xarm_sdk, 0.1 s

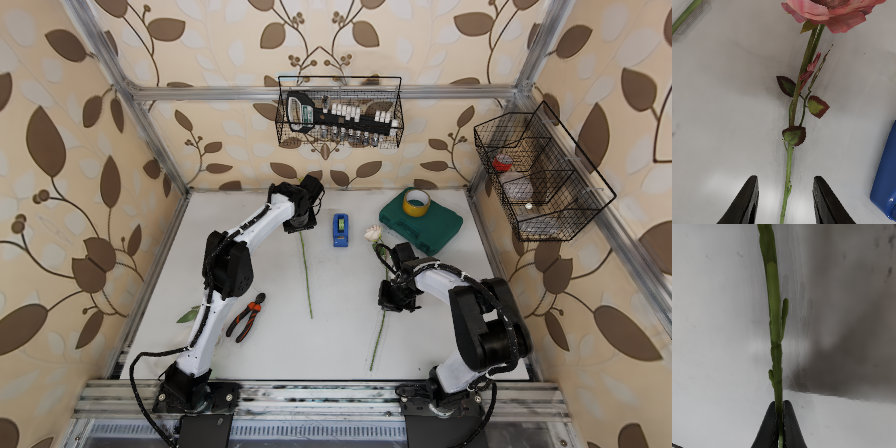R 241 -188 27, 4 31 -95, -18 -93 -31, 2. L 496 83 87, 37 14 -92, 30 -96 -2, 36. Camera -139 -61 899, 62 2 -78, 1 -100 -2
right.set_servo_cartesian([240.9, -188.1, 27.0, -161.7, 1.0, -10.4])
right.set_gripper_position(17)
left.set_servo_cartesian([496.1, 83.1, 86.8, -178.5, -22.9, 16.6])
left.set_gripper_position(331)

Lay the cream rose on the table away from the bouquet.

right.set_servo_cartesian([241.9, -185.4, 29.1, -160.8, 0.7, -10.2])
right.set_gripper_position(0)
left.set_gripper_position(328)
